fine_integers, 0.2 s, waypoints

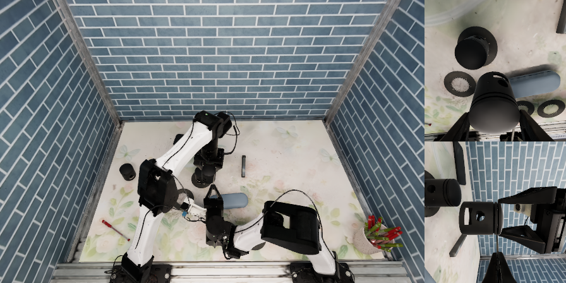R 261 56 145, 100 1 0, 0 2 100, 2. L 341 72 162, -1 2 -100, -15 -99 -2, 56. Camera -130 62 889, 64 0 -77, -1 -100 0
26118,5638,14549,11884,12241,12045,177,34060,7166,16236,-31100,2337,247,5631

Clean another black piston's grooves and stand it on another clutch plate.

25924,5754,14639,11827,12311,12119,0,34057,6886,16293,-31294,1805,239,1580
